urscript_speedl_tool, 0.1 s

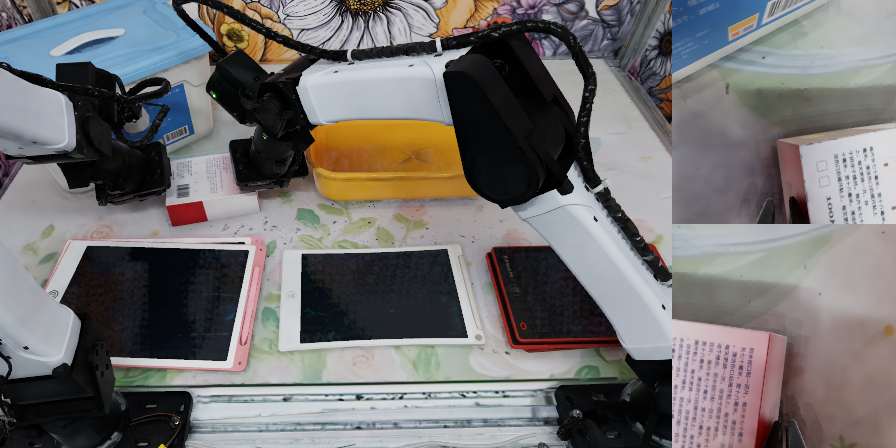R -122 526 557, -29 88 37, 93 17 33, 5. L -270 516 540, 15 83 54, 97 -22 7, 9. Camera 547, -1 75 67, 100 1 0

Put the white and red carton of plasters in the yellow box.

speedl(in_tool([0.001, -0.049, -0.003, 0.11, 0.09, 0.02]), a=5) # right
rq_move(242) # right
speedl(in_tool([0.001, 0.026, 0.005, -0.17, -0.03, 0.07]), a=5) # left
rq_move(232) # left
